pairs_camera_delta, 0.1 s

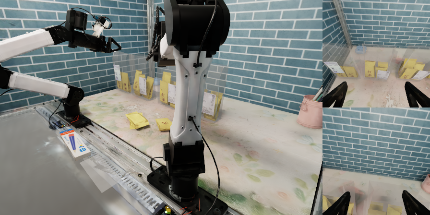R 118 -220 760, 62 -25 74, 78 12 -61, 82. L -227 -281 894, 66 -2 75, 74 22 -64, 92. Camera 377, 0 -92 -39

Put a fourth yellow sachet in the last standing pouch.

R: position x=-17 y=+32 z=+0 rotation rx=-14.0 ry=-5.0 rz=+0.2 | L: position x=+0 y=+0 z=+0 grip=+1
